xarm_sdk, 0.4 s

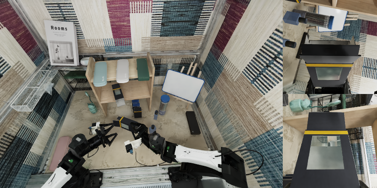R 213 4 239, 70 70 -14, 20 -1 98, 61. L 205 112 242, 59 -80 -13, 21 0 98, 92. Camera -83 -31 900, 64 -4 -77, -6 -100 0
right.set_servo_cartesian([213.4, 4.2, 239.0, 97.8, -8.3, 133.8])
right.set_gripper_position(561)
left.set_servo_cartesian([205.5, 111.9, 242.1, 97.4, 9.4, 37.5])
left.set_gripper_position(842)

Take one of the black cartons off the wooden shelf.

right.set_servo_cartesian([213.0, 4.4, 239.0, 97.8, -8.3, 133.8])
right.set_gripper_position(541)
left.set_servo_cartesian([223.4, 91.0, 242.9, 96.8, 8.8, 38.4])
left.set_gripper_position(850)
